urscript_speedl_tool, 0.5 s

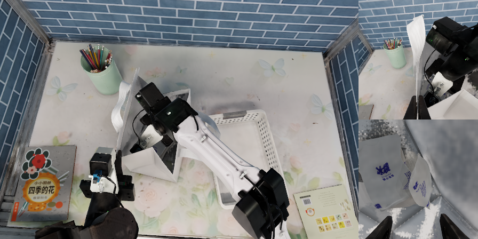R -63 703 228, -24 95 19, -71 -30 64, 63. L -137 520 101, 4 33 94, 100 6 -7, 3. Camera 796, 1 94 34, 100 -1 0

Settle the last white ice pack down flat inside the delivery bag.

speedl(in_tool([0.020, 0.043, 0.014, -0.12, 0.07, -0.31]), a=5) # right
rq_move(138) # right
speedl(in_tool([0.000, -0.001, 0.000, 0.00, 0.00, 0.00]), a=5) # left
rq_move(255) # left
